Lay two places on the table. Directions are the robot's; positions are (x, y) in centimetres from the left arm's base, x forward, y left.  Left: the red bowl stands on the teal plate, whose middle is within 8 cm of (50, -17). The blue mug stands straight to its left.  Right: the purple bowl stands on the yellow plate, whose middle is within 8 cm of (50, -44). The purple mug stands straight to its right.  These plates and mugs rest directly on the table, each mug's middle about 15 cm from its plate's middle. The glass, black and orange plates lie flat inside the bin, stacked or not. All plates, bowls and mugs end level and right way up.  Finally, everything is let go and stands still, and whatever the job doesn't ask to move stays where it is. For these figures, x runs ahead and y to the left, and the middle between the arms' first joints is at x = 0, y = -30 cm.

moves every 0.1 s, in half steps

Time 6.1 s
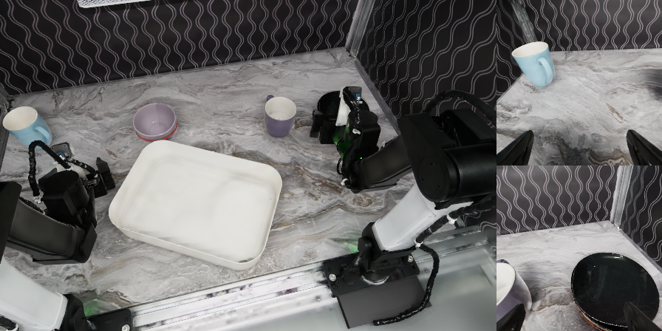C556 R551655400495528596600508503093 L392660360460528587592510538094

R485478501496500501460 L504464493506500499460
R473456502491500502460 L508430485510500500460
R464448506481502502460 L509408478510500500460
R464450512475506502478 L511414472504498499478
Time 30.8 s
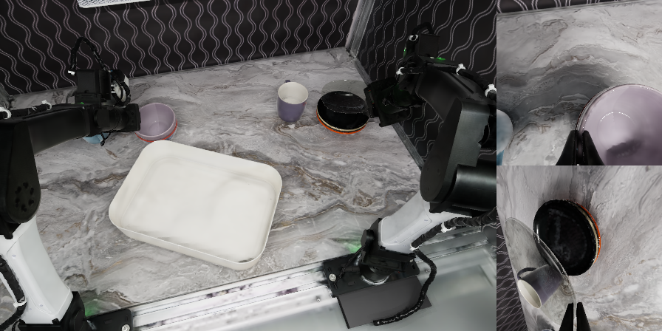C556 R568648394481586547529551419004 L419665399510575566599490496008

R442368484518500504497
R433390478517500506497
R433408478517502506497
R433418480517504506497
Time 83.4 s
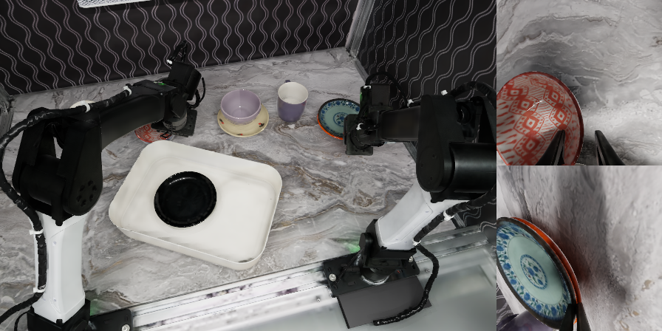C556 R565676394499584554497554416004 L445668394481586548597524496032

R501504496 L504512519505502495500
R501504496 L505508515505502495500
R501504496 L507504512503502495500
R499504496 L510502511503502495500
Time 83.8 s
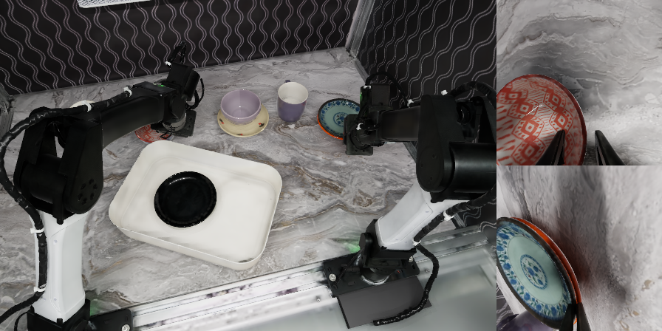C556 R565676394499584554496554416004 L444669395481586548597524496032

R499504496 L510500511503502495500
R501504496 L510500511503502495500
R501504496 L510498511503502495500
R501504496 L510498509503502495500
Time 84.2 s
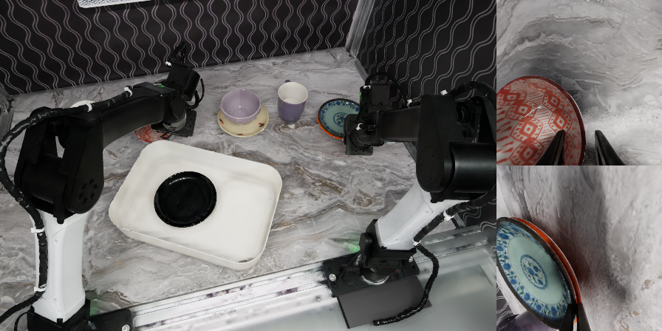C556 R565676394500584554496554416004 L444669396481585548597524496032

R499504496 L509498506
R500504498 L507496506
R500504498 L503496503
R500504498
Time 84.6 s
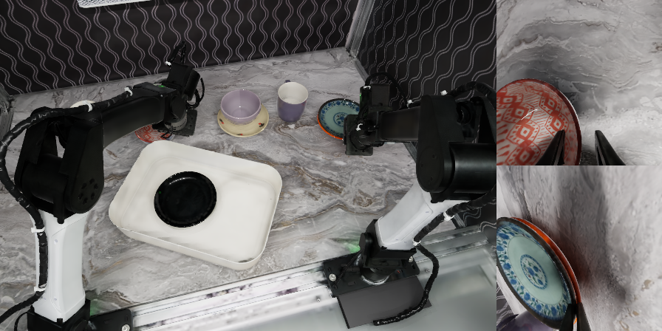C556 R565676394500584554496554416004 L445669396483585549597522496032

hold
R499504498
R499502498 L500498502502500500468
L500498502502500500468
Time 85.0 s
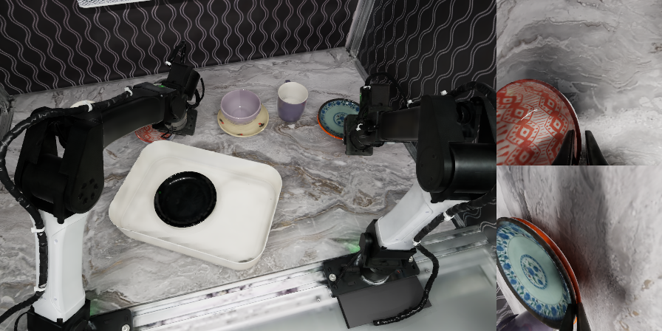C556 R565676394500584554496554416004 L445669396483585549597522495008

L500498500500500500488
hold
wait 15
R500476502504500499497 L500488500
R501450504508500500497 L500478500502500500497
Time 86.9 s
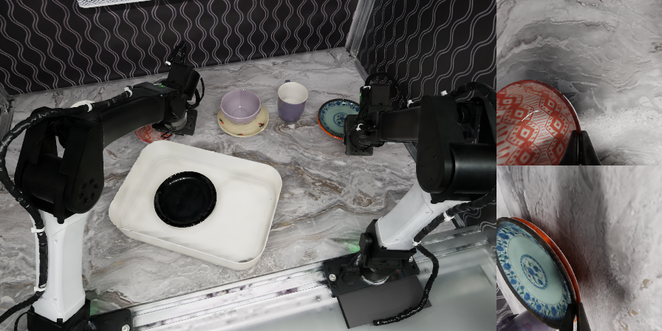C556 R565676393500585553496553416004 L445669396483586549597522495004

R501432504508500500497 L500468502
R501414515513498499497 L499458504
R497390530518498500497 L496444507506498499497
R494370542523498499497 L493432511508498500497
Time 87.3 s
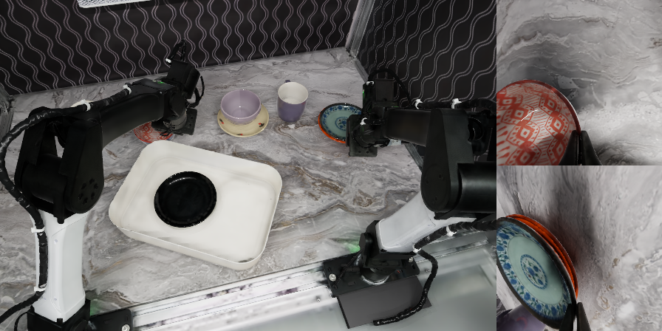C556 R565670388499588548496548412004 L445668395483587546597522494004

R485356546525498500497 L487426511510498500497
R478354542525498500497 L481422512510498500497
R477372536520500501497 L479426510510498500497
R472382532518502500497 L477418511512498501497
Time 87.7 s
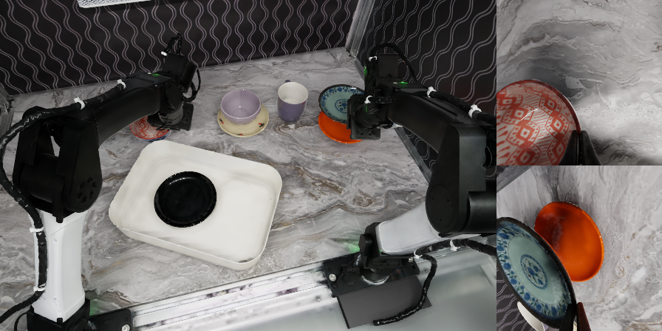C556 R562656390499587550497550413004 L443665396482588545597522496004

R464384531516502500497 L477412511514498501497
R464390533518502500497 L481410512515500499497
R450400538518502500497 L479406511515500499497
R437416539516504500497 L476406513515502499497
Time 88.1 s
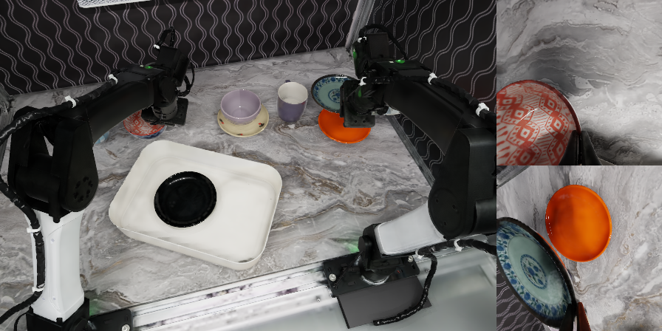C556 R554646390499588548499548412004 L440661396482588544598521497004

R431428539514504501497 L477410511514502501497
R424436542516504502497 L475412511514502501497
R426438542518506502497 L475412509514502501497
R420436543520506503497 L475408509514502501497
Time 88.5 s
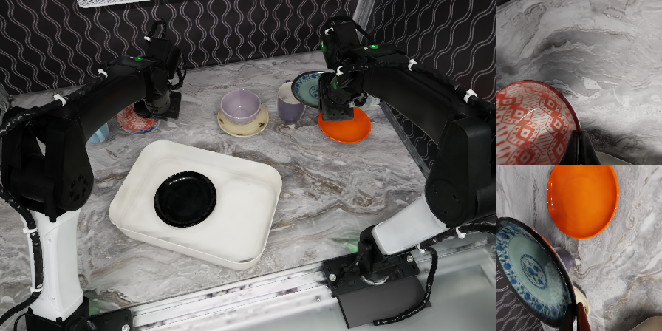C556 R541643391499589545502545411004 L436657397482588544598521498004

R444440544521506505497 L482416508514502501497
R442444544523500505497 L482412506516502502497
R435448542523492505497 L481412504514504501497
R417446546523486505497 L475406502514502501497
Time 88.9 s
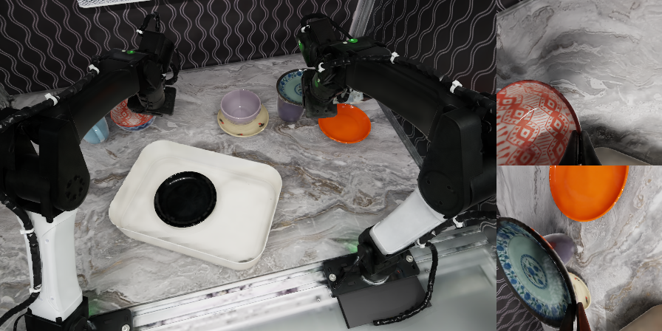C556 R532642391498589545506545411004 L434653397482588543598521498004

R398446548525478508497 L471400501516502502497
R398446550524476510497 L469398499518502502497
R398448550524474510497 L472398496518502502497
R395450551526470512497 L475398492518502502497
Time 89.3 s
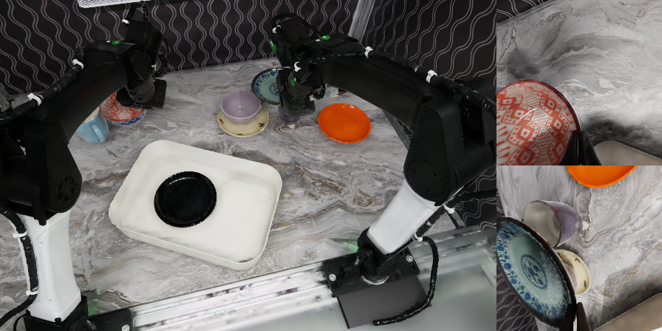C556 R518642392493589545517545412004 L430647396481588544598521500004

R388450550526466512497 L476398490518502502497
R388450548525464514497 L474400488518502502497
R384452549527462517497 L475404486518502502497
R379452550526458520497 L475408484516502502497
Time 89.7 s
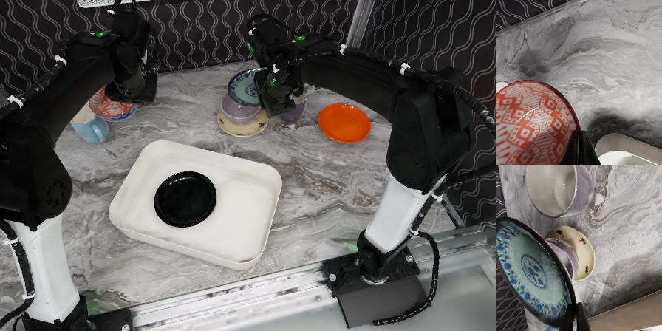C556 R505644393486589543531545417004 L426640394481587546598521501004

R388452548526460520497 L479416483516502502497
R382454548526458520497 L484428482514502501497
R378456547526456522497 L484438480514502501497
R385456545526460522497 L486448480512502503497
